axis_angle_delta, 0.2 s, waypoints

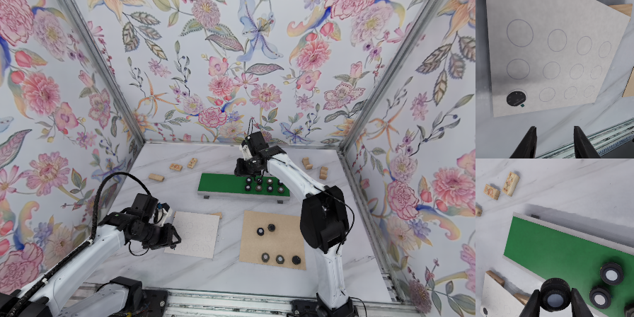R 457 -8 138, 29 50 -82, 30 -86 -42, 29. L 179 213 80, 12 -42 -90, 10 -90 43, 37. Camera -44 -36 809, 65 4 -76, 6 -100 -1

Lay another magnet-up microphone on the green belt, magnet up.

right position: 0.4 0.2 -3.0; rotation: -0.97 0.19 0.13 11.0; gripper: 2.2
left position: 0.2 1.8 -2.4; rotation: 0.97 0.04 0.22 9.0; gripper: 3.7
